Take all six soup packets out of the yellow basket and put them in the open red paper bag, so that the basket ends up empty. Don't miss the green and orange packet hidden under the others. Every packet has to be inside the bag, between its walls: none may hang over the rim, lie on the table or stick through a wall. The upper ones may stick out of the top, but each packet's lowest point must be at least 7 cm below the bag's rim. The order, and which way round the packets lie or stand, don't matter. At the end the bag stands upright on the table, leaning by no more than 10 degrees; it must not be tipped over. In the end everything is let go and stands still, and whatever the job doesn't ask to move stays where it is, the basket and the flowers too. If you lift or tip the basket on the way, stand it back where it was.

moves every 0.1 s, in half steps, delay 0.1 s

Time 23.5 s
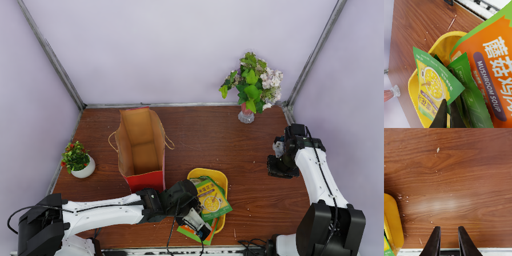C551 R577689345492599515599510489025 L509696315558579521438559448004

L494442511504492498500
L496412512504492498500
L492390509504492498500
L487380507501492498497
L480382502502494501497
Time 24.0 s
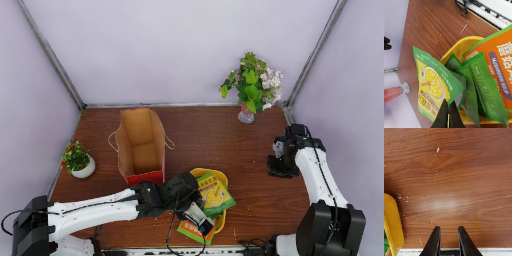C551 R577689345492599515599510489025 L511680317560577523440562449002

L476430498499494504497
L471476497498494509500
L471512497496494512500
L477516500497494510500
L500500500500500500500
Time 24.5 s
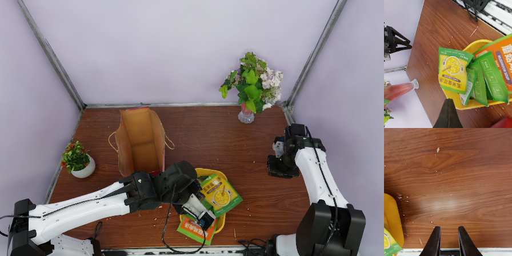C551 R577689345492599515599510489025 L510670316560577523440562449000

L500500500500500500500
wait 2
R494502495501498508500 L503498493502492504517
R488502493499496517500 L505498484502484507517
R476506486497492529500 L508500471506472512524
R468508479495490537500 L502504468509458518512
